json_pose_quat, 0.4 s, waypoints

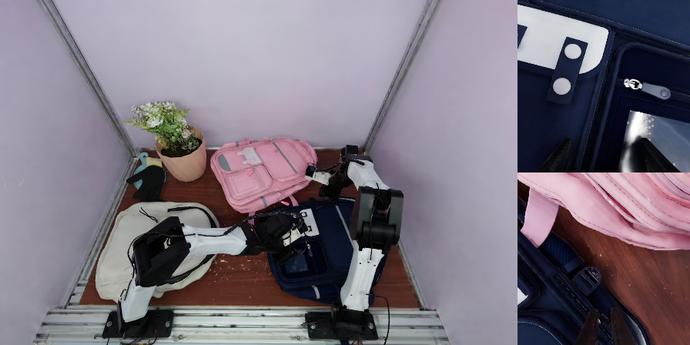R 441 -304 80, 22 34 -91, 90 -44 5, 9. L 235 -167 48, 24 -58 -78, -92 -39 0, 57. Camera -120 -71 876, 64 2 -77, 1 -100 -1
{"right": {"position": [0.441, -0.304, 0.080], "rotation": [0.088, -0.827, -0.522, -0.188], "gripper": 0.009}, "left": {"position": [0.235, -0.167, 0.048], "rotation": [0.186, 0.785, -0.522, 0.278], "gripper": 0.057}}

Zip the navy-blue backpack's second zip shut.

{"right": {"position": [0.413, -0.243, 0.072], "rotation": [0.143, -0.711, -0.670, -0.160], "gripper": 0.000}, "left": {"position": [0.226, -0.152, 0.023], "rotation": [0.165, 0.796, -0.530, 0.241], "gripper": 0.056}}
